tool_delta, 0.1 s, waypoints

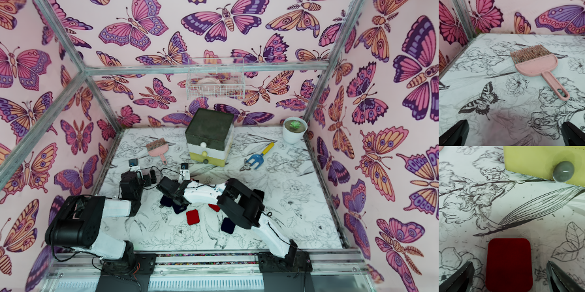R -170 847 455, 0 70 71, 100 2 -1, 76. L -395 807 503, -19 37 91, 98 6 18, 92. Camera 895, -2 78 63, 100 2 0

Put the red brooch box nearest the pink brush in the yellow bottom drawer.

R496498501499500499499
